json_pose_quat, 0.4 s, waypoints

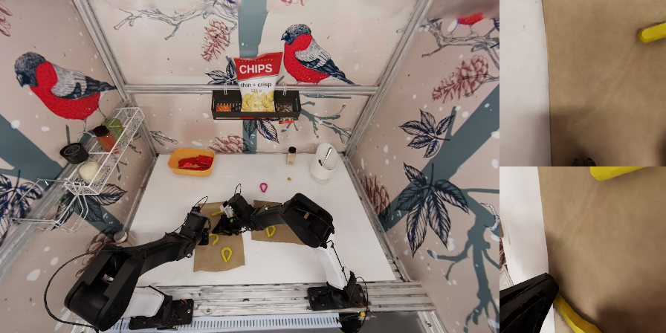R 275 137 20, -2 82 -58, 4 -57 -82, 0. L 276 202 18, 55 -3 -83, -5 -100 0, 0. Camera -112 35 858, 67 -7 -74, -8 -100 2
{"right": {"position": [0.275, 0.137, 0.020], "rotation": [0.460, -0.887, -0.022, 0.001], "gripper": 0.000}, "left": {"position": [0.276, 0.202, 0.018], "rotation": [0.008, 0.957, -0.022, 0.289], "gripper": 0.000}}

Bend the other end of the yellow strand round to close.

{"right": {"position": [0.274, 0.136, 0.018], "rotation": [0.455, -0.890, -0.021, 0.004]}, "left": {"position": [0.249, 0.193, 0.018], "rotation": [0.006, 0.957, -0.020, 0.288]}}
